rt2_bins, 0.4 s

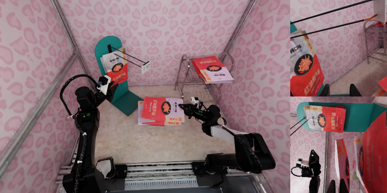R 317 -148 239, 52 85 4, 6 1 -100, 5. L 352 249 412, 82 -57 2, -55 -80 -24, 27. Camera -145 95 870, 66 -2 -75, -3 -100 0

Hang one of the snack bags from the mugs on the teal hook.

0 114 138 137 129 130 100 252 105 101 117 143 118 125 179
